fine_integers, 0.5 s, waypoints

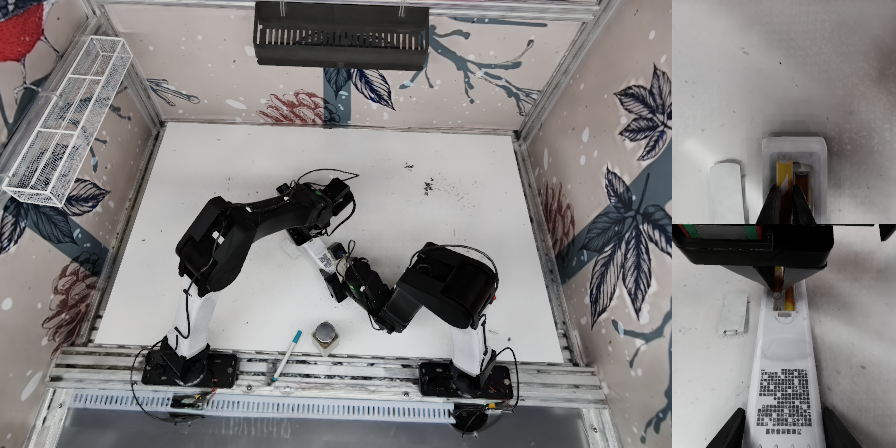R 265 2 12, 66 56 -50, 64 -77 0, 49. L 356 88 37, 32 27 -91, 64 -77 -1, 10. Camera -134 -8 945, 49 0 -87, 4 -100 2
26451,238,1243,-23108,-8368,-13309,4875,35626,8849,3701,-27541,-9909,-5992,964

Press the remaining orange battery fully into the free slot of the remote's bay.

25411,-1066,-1223,-24046,-9027,-12338,2541,35658,8821,3705,-27551,-9919,-6009,2458
